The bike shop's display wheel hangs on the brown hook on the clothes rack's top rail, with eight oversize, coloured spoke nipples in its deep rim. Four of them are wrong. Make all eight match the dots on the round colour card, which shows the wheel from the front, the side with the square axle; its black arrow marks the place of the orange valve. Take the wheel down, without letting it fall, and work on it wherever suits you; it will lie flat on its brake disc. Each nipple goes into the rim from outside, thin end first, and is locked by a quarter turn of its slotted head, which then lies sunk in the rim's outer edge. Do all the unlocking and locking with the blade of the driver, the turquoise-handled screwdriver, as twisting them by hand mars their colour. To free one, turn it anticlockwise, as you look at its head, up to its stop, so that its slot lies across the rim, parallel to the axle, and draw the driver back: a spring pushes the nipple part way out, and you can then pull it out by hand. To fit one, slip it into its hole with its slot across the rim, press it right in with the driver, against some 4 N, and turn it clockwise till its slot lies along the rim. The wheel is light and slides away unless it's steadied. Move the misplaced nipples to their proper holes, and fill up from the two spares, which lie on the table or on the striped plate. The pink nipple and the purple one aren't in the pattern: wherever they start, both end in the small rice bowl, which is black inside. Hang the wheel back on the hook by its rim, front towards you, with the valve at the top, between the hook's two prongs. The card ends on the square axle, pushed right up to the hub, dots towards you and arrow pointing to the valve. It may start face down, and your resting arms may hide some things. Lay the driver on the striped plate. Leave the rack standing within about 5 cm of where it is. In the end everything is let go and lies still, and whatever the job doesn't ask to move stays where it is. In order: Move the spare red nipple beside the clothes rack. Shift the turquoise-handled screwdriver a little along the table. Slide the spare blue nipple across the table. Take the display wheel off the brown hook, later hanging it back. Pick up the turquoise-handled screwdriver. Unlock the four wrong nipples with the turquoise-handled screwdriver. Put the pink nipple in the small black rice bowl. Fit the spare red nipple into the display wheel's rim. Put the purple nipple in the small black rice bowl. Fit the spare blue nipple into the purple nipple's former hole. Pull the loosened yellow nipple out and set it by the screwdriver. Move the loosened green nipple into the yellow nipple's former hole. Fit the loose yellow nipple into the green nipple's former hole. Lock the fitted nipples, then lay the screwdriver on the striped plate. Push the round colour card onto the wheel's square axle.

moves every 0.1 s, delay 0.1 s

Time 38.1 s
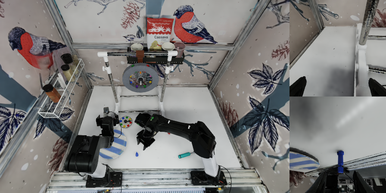C551 R495708315469589466574500433043 L436698369471537588596511527099

R496492491497496501500
R497492491497497501500
R497492492498497501500
R497492492498497501500
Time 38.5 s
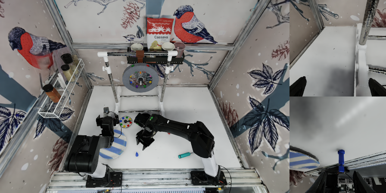C551 R495708315470589465575499434043 L436698369471537588596511527099

R497493494498497501500
R499495496
R500498498
R501501499
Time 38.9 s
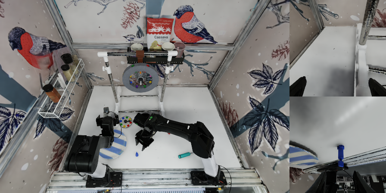C551 R494706313470588463577499436043 L436698369471537588596511527099

hold
hold
hold
hold
